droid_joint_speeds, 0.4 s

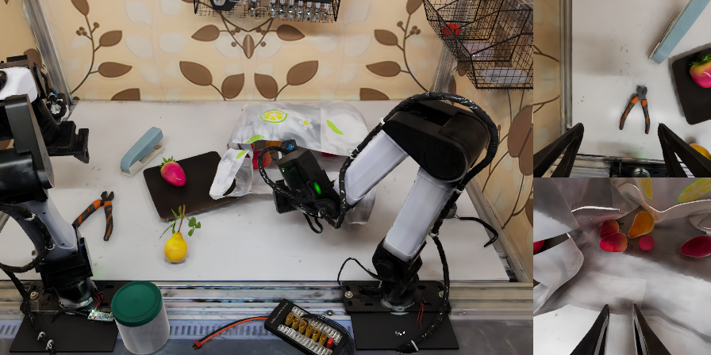R joints 50 82 19 26 27 18, 265 -101 54, 80 27 -53, 32 -95 0, 26. L joints 20 72 60 -60 6 16, 252 381 151, 32 2 -95, 7 -100 0, 92. Camera -521 -55 756, 76 0 -65, 0 -100 0

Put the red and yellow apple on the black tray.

[-0.74, 0.55, 0.38, 0.26, -1.22, -0.75, 0.10, 0.00, 0.00, 0.00, 0.00, 0.00, 0.00, 0.00]
